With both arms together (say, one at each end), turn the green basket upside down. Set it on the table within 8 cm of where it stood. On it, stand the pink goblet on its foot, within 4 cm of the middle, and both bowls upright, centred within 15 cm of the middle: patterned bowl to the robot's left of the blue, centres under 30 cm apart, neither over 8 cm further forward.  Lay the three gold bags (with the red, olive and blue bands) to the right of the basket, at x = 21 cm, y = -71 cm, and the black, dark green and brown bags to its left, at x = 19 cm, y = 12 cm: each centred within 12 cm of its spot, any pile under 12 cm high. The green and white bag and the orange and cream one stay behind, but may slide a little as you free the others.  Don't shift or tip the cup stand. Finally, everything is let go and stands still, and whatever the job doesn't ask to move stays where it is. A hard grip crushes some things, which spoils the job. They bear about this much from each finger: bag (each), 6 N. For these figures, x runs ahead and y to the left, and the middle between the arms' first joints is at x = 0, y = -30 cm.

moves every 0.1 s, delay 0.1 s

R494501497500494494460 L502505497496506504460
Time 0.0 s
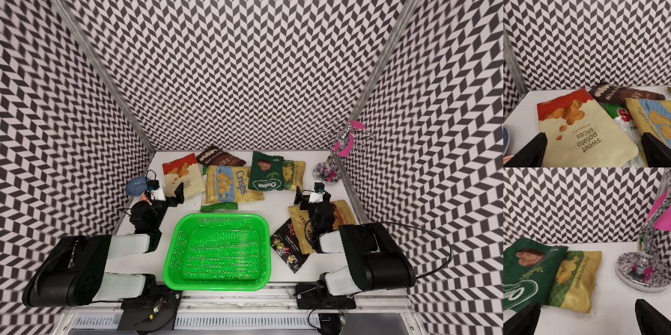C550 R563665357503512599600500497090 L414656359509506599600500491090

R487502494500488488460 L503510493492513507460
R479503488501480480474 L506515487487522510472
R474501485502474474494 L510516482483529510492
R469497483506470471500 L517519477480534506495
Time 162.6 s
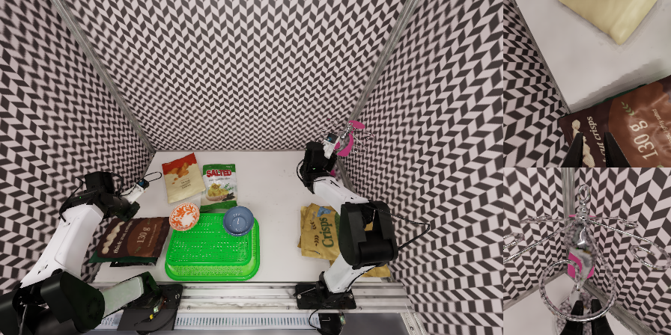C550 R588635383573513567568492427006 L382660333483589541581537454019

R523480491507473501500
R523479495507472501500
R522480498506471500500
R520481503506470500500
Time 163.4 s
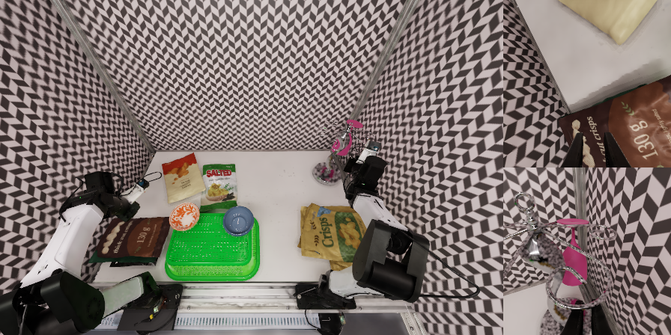C550 R613633375536515592593500464006 L382660333483589541581537454019

R515480523506469498500
R506479504506474498500
R498477486505480497500
R492477480505485497500
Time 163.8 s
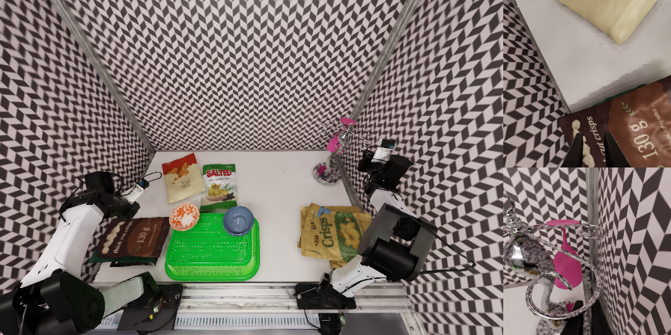C550 R622634380516514598599503483006 L382660333483589541581537454019

R491478477504490497500
R491481477504493498500
R493484477503496498500
R495485480502497498500
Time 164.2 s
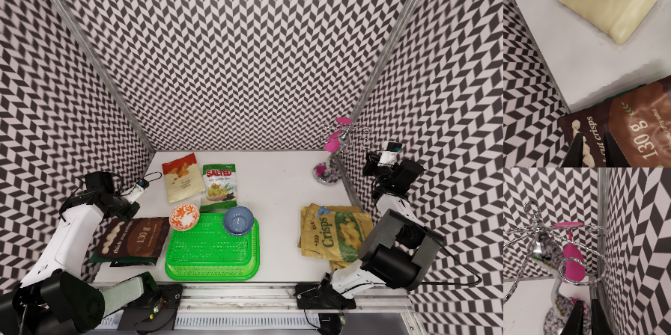C550 R620631373505511599600503494006 L382660333483589541581537454019

R497486483502498498500
R498487485
R498489486
R498489486
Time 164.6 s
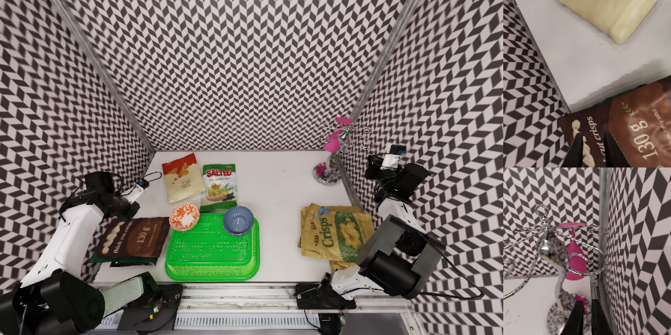C550 R620630369504511599600503496006 L382660333483589541581537454019

R498489486
R498488488
R499489491
R499490493
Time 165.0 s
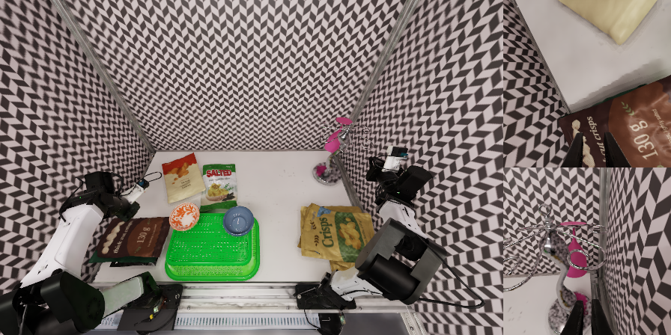C550 R619629367504511599600503496006 L382660333483589541581537454019

R499491494
R500491494
R500490494
R500491495
